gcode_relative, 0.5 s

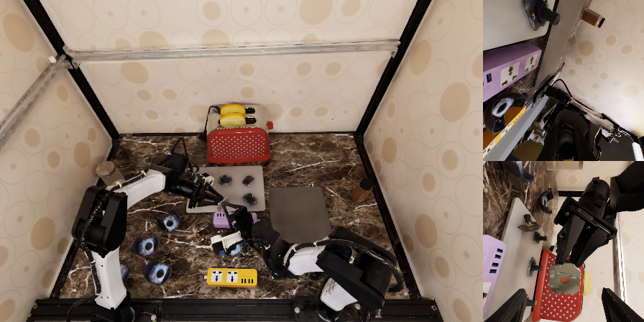R 268 -19 143, 75 65 -15, 11 10 99, 75. L 320 13 137, -28 -92 -27, 37 -36 86, 15. Camera -110 -72 903, 61 0 -79, -4 -100 -3

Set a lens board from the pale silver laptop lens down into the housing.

T1 G91 G1 X10.2 Y10.3 Z-1.3 A-0.1 B0.0 C-0.1 S74.8
T2 G91 G1 X0.4 Y-0.1 Z0.7 A0.1 B0.0 C0.1 S0.0
